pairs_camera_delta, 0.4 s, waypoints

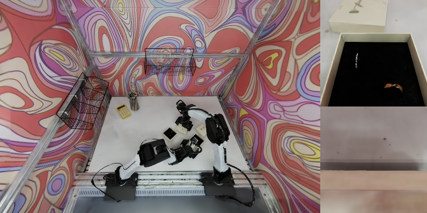R 189 175 990, -2 64 77, 83 44 -35, 86. L 251 296 912, 67 -20 71, 67 59 -46, 91. Camera 907, 0 -63 -78

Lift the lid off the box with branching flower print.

R: position x=+0 y=+5 z=+7 rotation rx=-0.2 ry=+0.6 rz=-0.4 grip=-2 | L: position x=+0 y=+0 z=+0 grip=+1
